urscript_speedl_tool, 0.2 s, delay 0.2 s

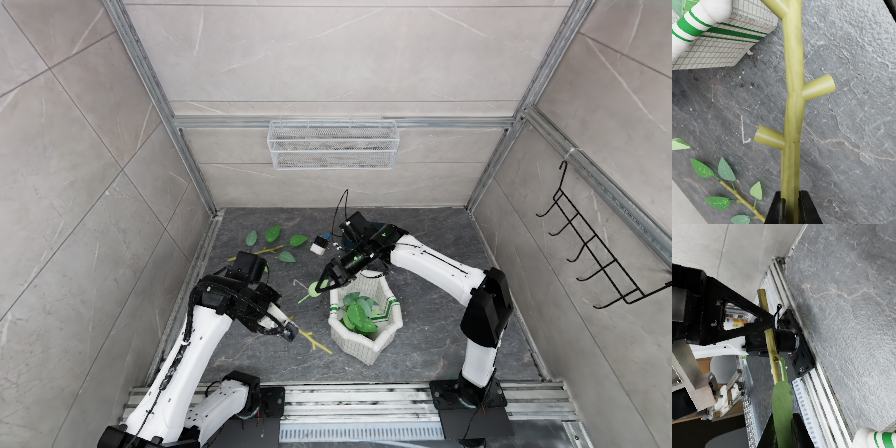R -34 658 345, -77 49 -41, 27 83 48, 8. L -157 694 294, 25 94 23, -55 34 -76, 9. Camera 902, 1 76 65, 100 -1 0

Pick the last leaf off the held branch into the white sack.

speedl(in_tool([0.006, 0.006, -0.007, 0.01, 0.01, 0.01]), a=5) # right
rq_move(255) # right
speedl(in_tool([-0.002, -0.002, -0.003, 0.00, 0.00, 0.00]), a=5) # left
rq_move(255) # left
